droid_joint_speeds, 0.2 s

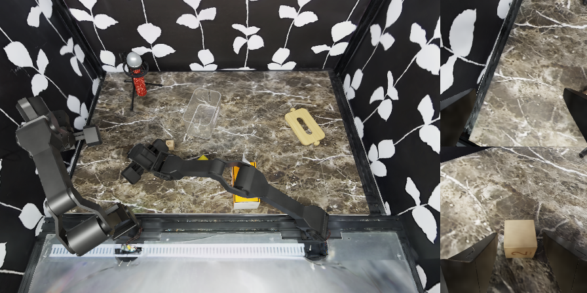R joints 71 148 114 -1 15 11, 265 315 28, 51 65 -56, 79 -61 0, 44. L joints 35 67 66 -60 0 17, 228 464 201, 41 28 -87, 34 -93 -14, 86. Camera -152 -13 859, 49 1 -87, 0 -100 -1

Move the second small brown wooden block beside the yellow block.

[-0.01, 0.08, 0.12, -0.04, -0.01, -0.01, 0.47, 0.00, 0.00, 0.00, 0.00, 0.00, 0.00, 0.00]
